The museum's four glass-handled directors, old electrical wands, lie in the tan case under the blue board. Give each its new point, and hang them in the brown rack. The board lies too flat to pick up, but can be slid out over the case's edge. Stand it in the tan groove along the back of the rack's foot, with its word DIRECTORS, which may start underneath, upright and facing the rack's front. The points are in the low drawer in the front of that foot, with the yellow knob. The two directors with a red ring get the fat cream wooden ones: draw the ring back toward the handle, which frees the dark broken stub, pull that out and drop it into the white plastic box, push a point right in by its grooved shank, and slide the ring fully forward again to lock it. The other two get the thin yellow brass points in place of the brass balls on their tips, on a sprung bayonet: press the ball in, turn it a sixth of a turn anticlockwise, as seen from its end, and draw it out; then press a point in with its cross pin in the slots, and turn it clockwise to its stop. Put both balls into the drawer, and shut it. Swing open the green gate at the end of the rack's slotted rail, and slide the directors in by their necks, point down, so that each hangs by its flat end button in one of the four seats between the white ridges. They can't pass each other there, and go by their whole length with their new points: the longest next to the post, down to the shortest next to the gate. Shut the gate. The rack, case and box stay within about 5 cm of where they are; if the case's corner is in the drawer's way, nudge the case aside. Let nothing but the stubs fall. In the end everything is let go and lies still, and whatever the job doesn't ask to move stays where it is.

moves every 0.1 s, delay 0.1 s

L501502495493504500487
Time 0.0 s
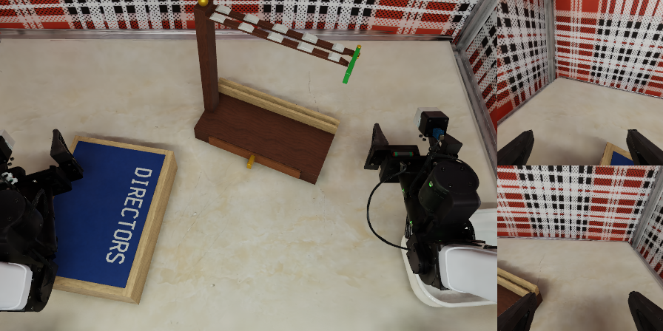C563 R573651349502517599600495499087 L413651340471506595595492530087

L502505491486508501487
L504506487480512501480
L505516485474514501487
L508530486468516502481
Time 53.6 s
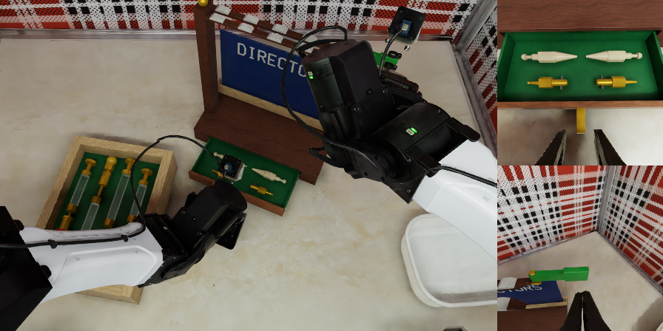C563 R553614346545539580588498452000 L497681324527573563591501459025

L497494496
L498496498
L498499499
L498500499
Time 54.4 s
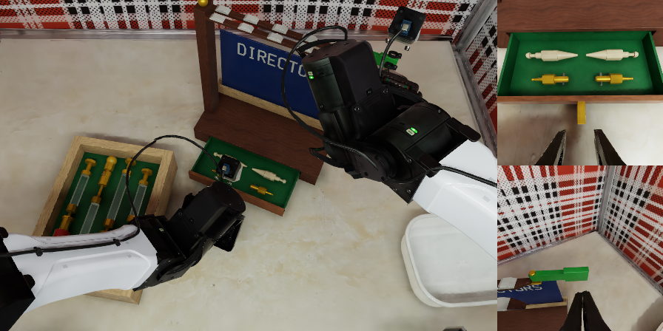C563 R553614346545539580588498452000 L496680323527573563591501459025

hold
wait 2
R495496491 L495489496499500500500
R489492481 L490477493498500500500
R492491478499497500500 L479470498493499501500
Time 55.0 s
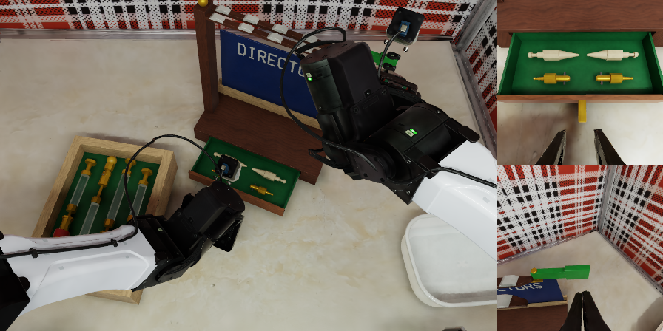C563 R551614344543539581589497454000 L495677322527573562591501460025

R499490481499496500500 L471471503488498503500
R507490484499495500500 L466478508483499505500
R505496489498496499500 L475488505485500504500
R504505492495492498500 L475491500484502505500
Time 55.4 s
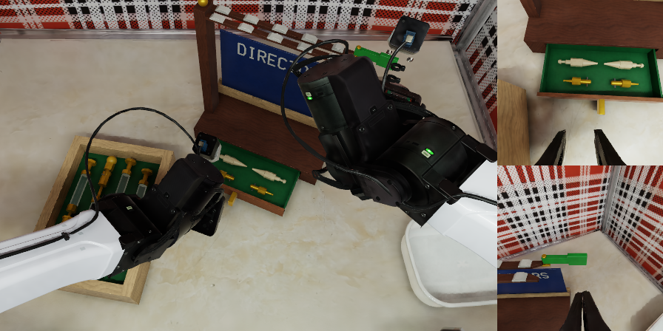C563 R551609338539538584591500458000 L485666326523578558594498466025

R503511493493489497500 L472491498482503505500
R504512492492486497500 L468485502480502504500
R505507492493483498500 L462483504480500504500
R505505494493481499500 L460488499479500505500
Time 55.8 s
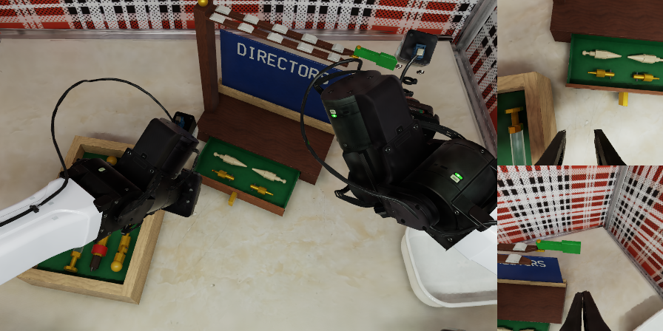C563 R553612334531543585595495468000 L475662328517587546595497470025

R502506495494482498500 L465495493479501505500
R500508496493480498500 L463503491478499506500
R499510495493478498500 L462509490477498507500
R499509496493480498500 L465512491478498506500
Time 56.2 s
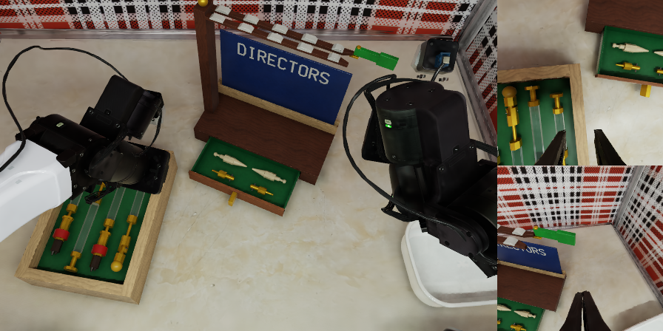C563 R556613331520547586598494481000 L463658329511593534597497475025

R495505498496485499500 L468513491479498506500
R491503502497489499500 L472512492482499504500
R492505504497493499500 L476510493484499503500
R495504504498496500500 L480509494486499502500
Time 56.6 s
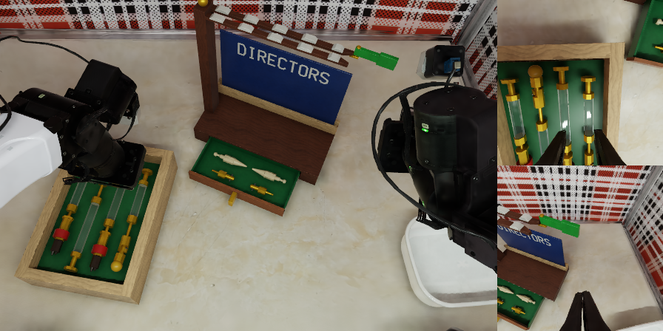C563 R557614329509551586600492494000 L451661328502598517598501481025

R497504504 L489506496490500501500
R498503504 L495509498492501500500
R498503504 L498512499493501499500
R498502503 L498514500494501499500
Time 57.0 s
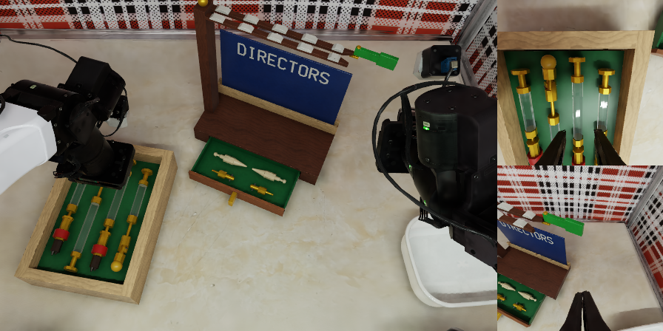C563 R556615330507552585600492496000 L448662327500599512598502482025

R499500502 L498514501495500499500
R500499502 L499514501495500499500
L499516500495500499500
L498519499494500499500
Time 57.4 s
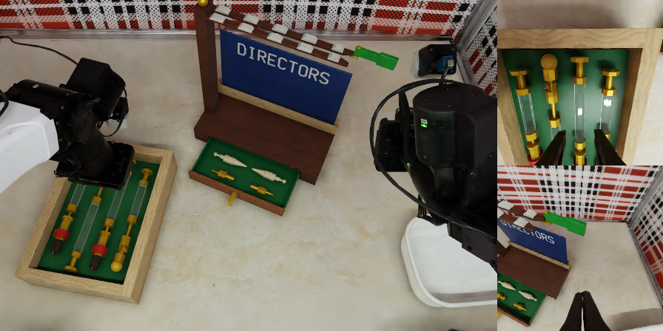C563 R556615330507552585600493497000 L447664327500599510598502482025

L498516498495500498500
L499513498495501498500
L500510499495501498500
L501509499496501498500
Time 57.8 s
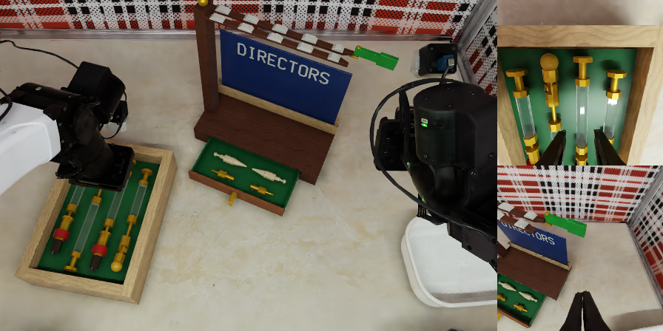C563 R556615331506552585600493497000 L446666327499600510598502483025

L501509499496501498500
L501509499496501498500
L501508498496501499500
L501505498497500499500
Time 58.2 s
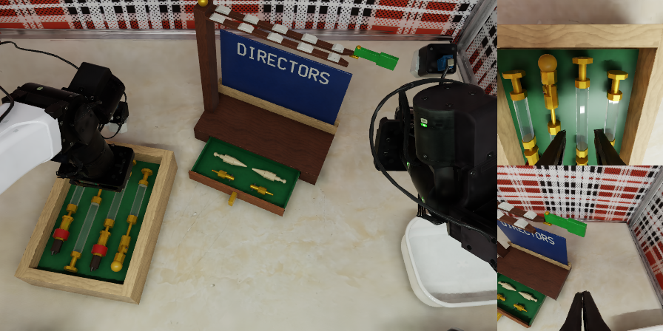C563 R556615331507552585600493497000 L446668327500600508598501482025

hold
hold
hold
hold
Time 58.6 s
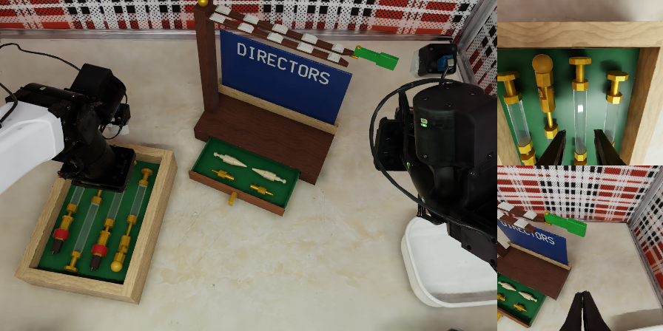C563 R556615331507552585600493497000 L447669327501600506598500482025

L500506500
L500512500
L500513500
L500515500
L500513502
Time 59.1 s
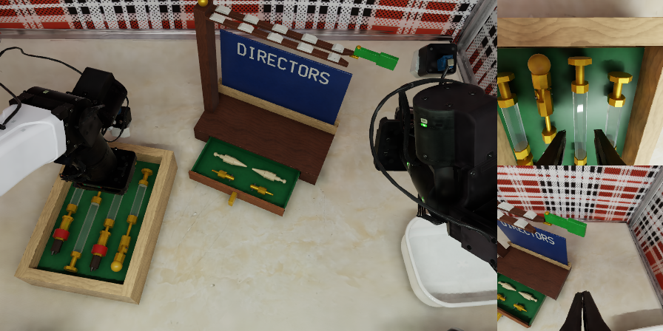C563 R556615331507552585600493497000 L447671327501600506598500482025

L500512502
L500512502
L500512502
L500512502
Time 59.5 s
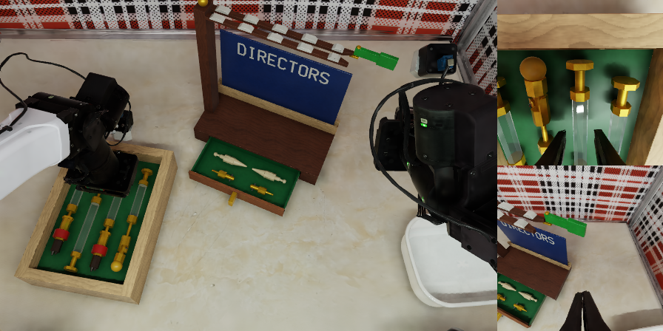C563 R556615331507552585600493497000 L447674327501600506598500482025

L500511501
L500508501
L500505500
L500504500
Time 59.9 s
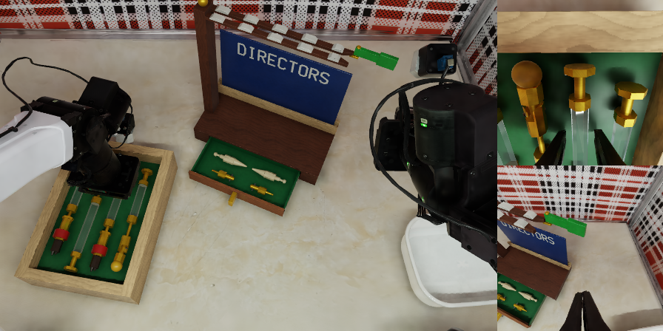C563 R556615331507552585600493497000 L447676328501600506598500482025

L499503499
L499503499
L499503499
L499503499
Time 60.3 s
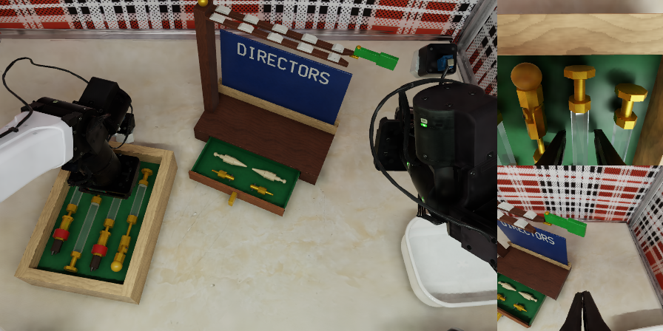C563 R556615331507552585600493497000 L447677328501600506598500482025

hold
hold
hold
hold
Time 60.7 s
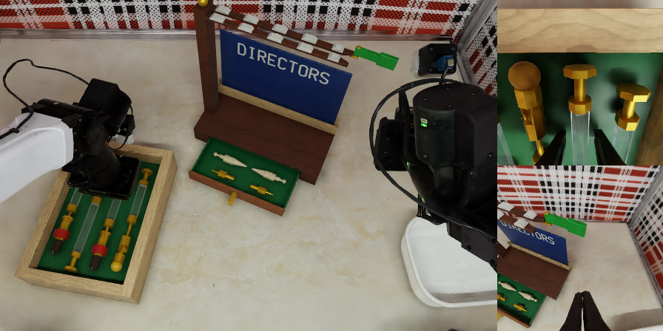C563 R556615331507552585600493497000 L447677328501600506598500482025

R486503495495499502514 L500500500500500500475
R472507490490498504507 L500500500500500500475
R461509485487497507500 L500500500500500500488
R458507482486498509500 L500500500500500500488
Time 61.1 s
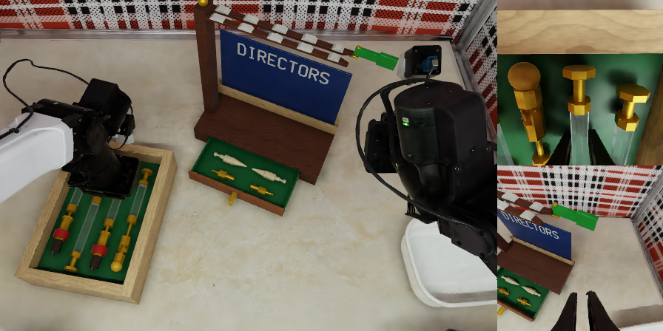C563 R548618329503558581600493501005 L447677328501600506598500482014

R462507480485500510505 L500500500500500500488
R463508480484501510505
R462510479483500510507 L500493500
R460511477482499510505 L500485500
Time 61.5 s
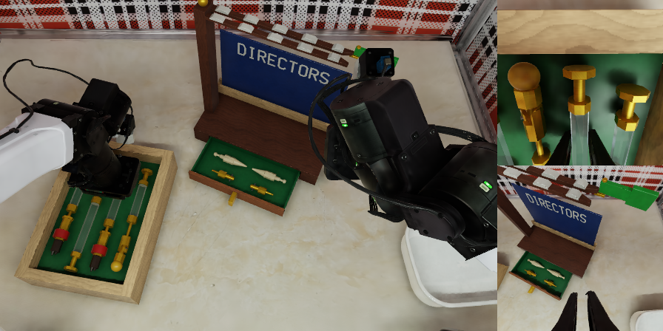C563 R535620325497569572600501503011 L447677328501600506598500482014

R459510477482499510500 L500478500
R458510476482499511505 L501469500499500499490
R458510476482499511505 L503461502500500497490
R459511476481499510500 L504458502500499495490
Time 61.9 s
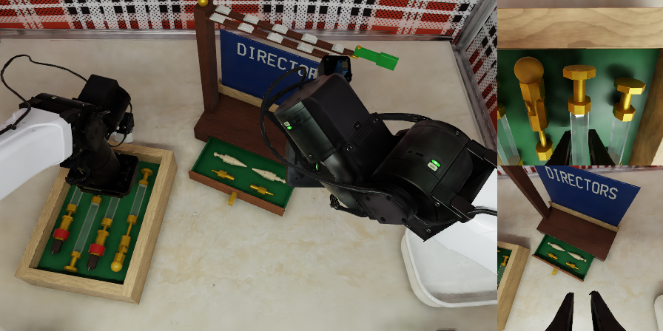C563 R522624320490579560599510504018 L447673328501600504598500483014

R458510476481498510505 L506462498499499491490
R457510475481498510505 L509465495497498488490
R457510474481497510500 L511467494496498485490
R456509474481497510505 L514467495496498483490
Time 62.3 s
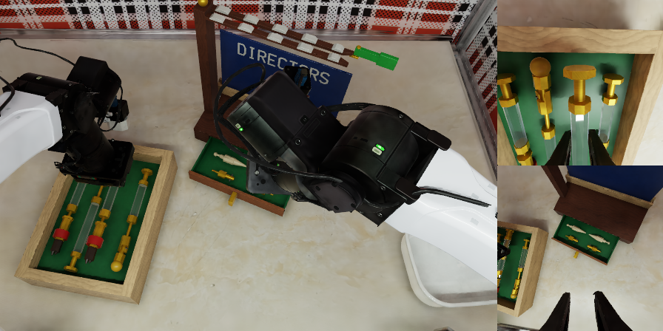C563 R509628315481587546598519504023 L448667328509600501599491486014

R456509474480497510505 L516469495496498482490
R456509474480497509500 L518472494495498481490
R456509473480497509505 L518474494495498481490
R455509473480497509505 L519476495495497480490
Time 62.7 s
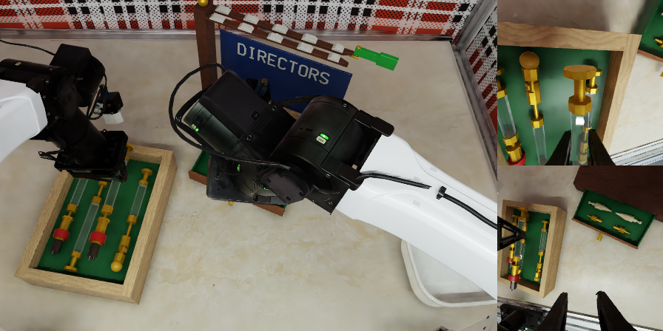C563 R495632310473591531596528502029 L451661327524597497597476491014

R456509472480497509500 L519478496495497480490
R456509473481497509505 L519481497495496479490
R456510473481496509505 L520483498494495479490
R459509475482496508500 L519484498495495480490
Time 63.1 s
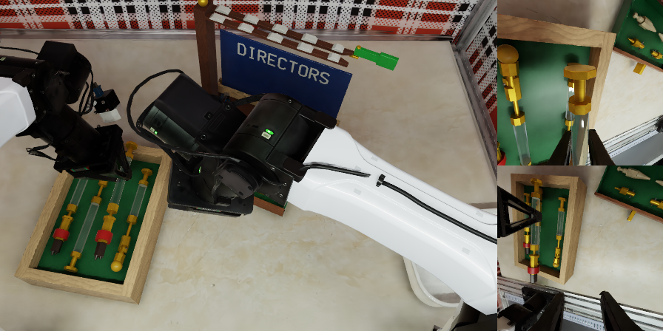C563 R482636305465593515594535499036 L454659327540591494592460497014

R465512480486497507500 L519486498494493480490
R472513484490498505500 L519487497494493480490
R477514487493499504500 L518490497494492481490
R483511489495499503500 L516491497495494484490
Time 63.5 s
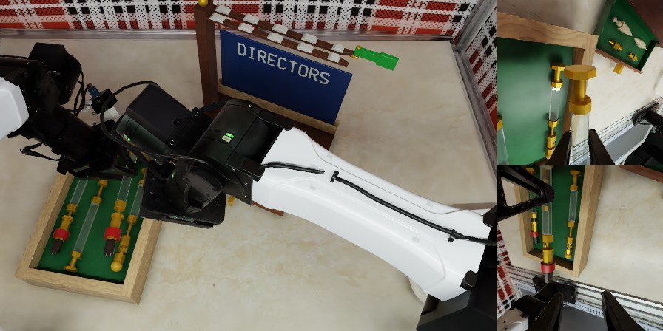C563 R474640302461592506592540497036 L457658327553584493585447505014

R489509490496499501500 L517492499495492482490
R494506491496499500500 L519492500494490478490
R496505491496498500500 L520493500493488476490
R496505491496498499500 L520491502494488476490
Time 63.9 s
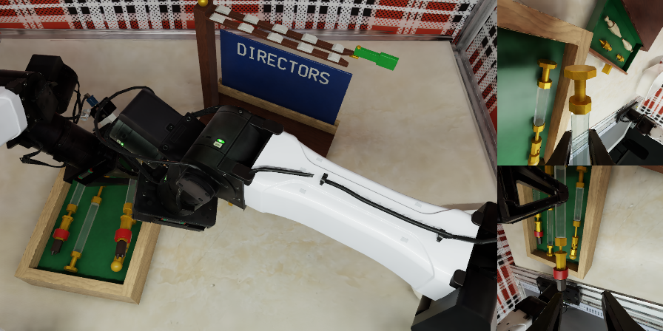C563 R472641302459591505591541496036 L459660326563577493577438514014

R497505491496498499500 L519488504496490478490
R498504493497499499500 L519486505497490478490
R499501494 L518485505497490478490
R500499497 L517485505497490478490
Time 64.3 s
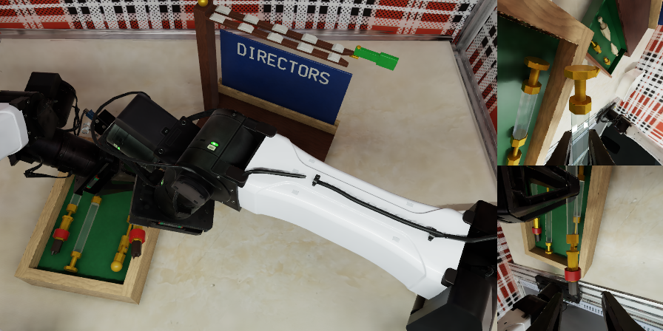C563 R471643300459591502591541497036 L463662325576565496563427528014

R501499498 L514481505499493483490
R501498500 L511478506501496487490
R501498500 L509477506503498490490
R500498501 L508478503503499491490
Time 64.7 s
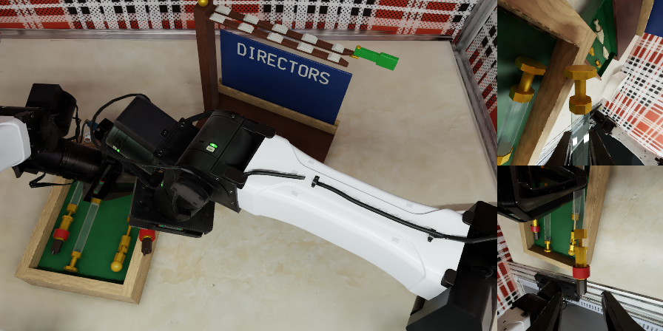C563 R471643300460592501592540496036 L465663326581558499555424534014

R499498501 L507479502502500492490
R499498501 L506480500502500493490
R499498501 L505482500502500494490
L504485500502500495490
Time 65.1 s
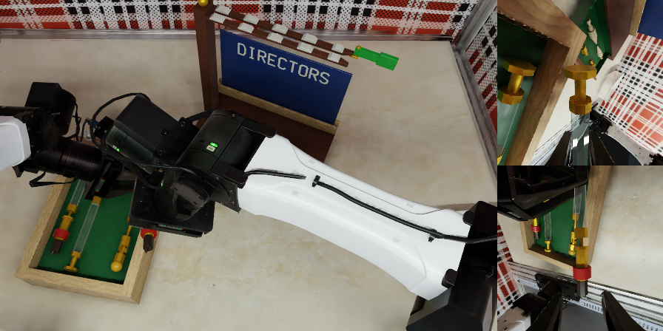C563 R471643300460592502591540496036 L466661326584555500551421533014

L503490500502500497490
L501495501
hold
hold
